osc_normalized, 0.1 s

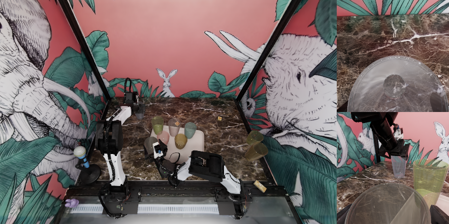R 239 152 129, 89 45 6, 45 -89 -6, 89. L 535 283 113, 65 -3 -76, -3 -100 1, 89. Camera -127 64 882, 63 -1 -77, 0 -100 1

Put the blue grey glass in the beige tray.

[-0.014, -0.006, -0.001, 0.000, 0.000, 0.000, -1.00, 0.008, 0.002, -0.015, 0.000, 0.000, 0.000, -0.98]
